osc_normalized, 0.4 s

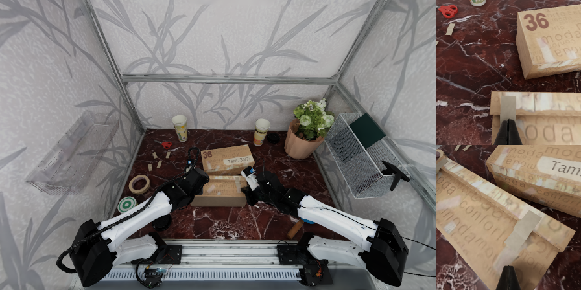R 229 -62 145, 49 55 -67, 62 -77 -17, 0. L 266 165 156, 71 0 -70, 1 -100 0, 0. Camera -139 61 879, 65 -1 -76, 0 -100 1

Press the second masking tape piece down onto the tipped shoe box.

[0.000, -0.003, -0.004, 0.002, 0.000, -0.003, 1.00, -0.033, 0.014, -0.064, 0.031, 0.050, -0.006, 1.00]
